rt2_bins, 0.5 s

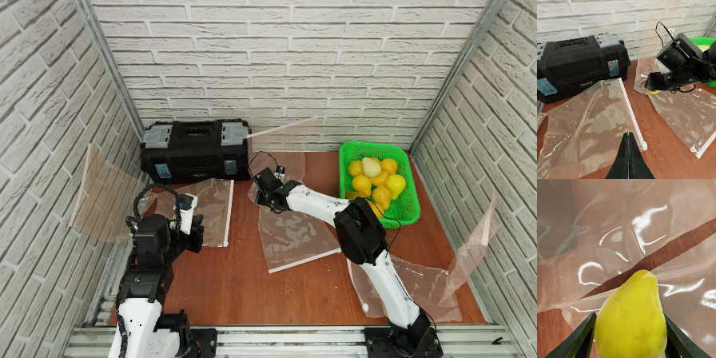R 467 53 38, 57 11 -81, -14 -96 -23, 66. L 266 252 228, 86 -31 -41, -34 -94 -1, 0. Camera -127 67 883, 63 -1 -78, -1 -100 0

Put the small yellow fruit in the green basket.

0 128 128 128 128 128 127 88 128 128 128 128 128 128 255
